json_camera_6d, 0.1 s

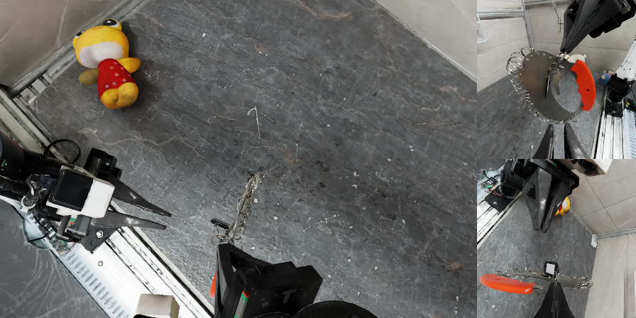R -10 95 378, -44 -48 76, 23 -87 -43, 1. L -96 68 446, 94 32 9, -30 93 -21, 13. Camera 750, 0 -26 -97
{"right": {"position": [-0.010, 0.095, 0.378], "rotation": [-0.870, 0.011, -0.494, 0.231, -0.875, -0.426], "gripper": 0.001}, "left": {"position": [-0.096, 0.068, 0.446], "rotation": [0.150, -0.173, -0.973, -0.298, 0.931, -0.211], "gripper": 0.013}}

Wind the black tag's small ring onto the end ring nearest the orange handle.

{"right": {"position": [-0.004, 0.118, 0.399], "rotation": [-0.889, -0.174, -0.424, 0.292, -0.928, -0.233], "gripper": 0.000}, "left": {"position": [-0.092, 0.074, 0.438], "rotation": [0.049, -0.185, -0.982, -0.342, 0.920, -0.190], "gripper": 0.014}}
